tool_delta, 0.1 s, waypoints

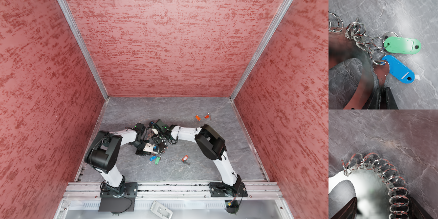R -45 869 460, -38 86 35, 67 0 74, 68. L -91 869 333, 44 89 -13, -28 0 -96, 7. Camera 883, 1 77 63, 100 -1 0

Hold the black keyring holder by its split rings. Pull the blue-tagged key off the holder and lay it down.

R492501500499496500460 L501512494511498478493
